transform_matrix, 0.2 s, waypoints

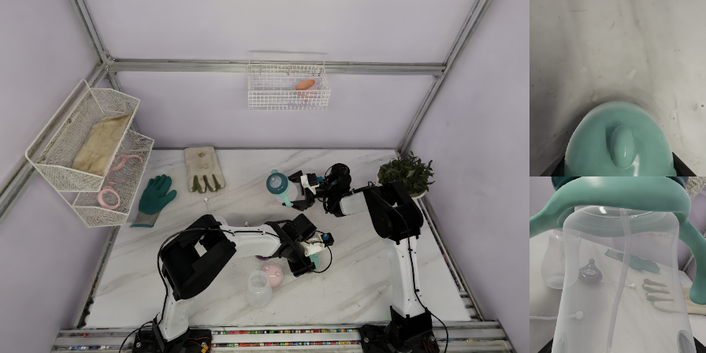R 419 -15 126, -8 100 -1, 95 8 31, 78. L 224 -77 24, 11 -47 -87, -97 -23 1, 66. Camera -143 82 870, 65 -3 -76, -2 -100 2
right matrix: -0.314 0.946 -0.077 0.419 -0.016 0.076 0.997 -0.015 0.949 0.314 -0.009 0.126; gripper: 0.078
left matrix: 0.208 -0.972 0.108 0.224 -0.850 -0.234 -0.472 -0.077 0.484 0.006 -0.875 0.024; gripper: 0.066

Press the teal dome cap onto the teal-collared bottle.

right matrix: -0.312 0.947 -0.072 0.419 -0.017 0.070 0.997 -0.015 0.950 0.312 -0.005 0.125; gripper: 0.038
left matrix: 0.203 -0.974 0.105 0.225 -0.858 -0.228 -0.460 -0.076 0.472 0.004 -0.881 0.026; gripper: 0.025
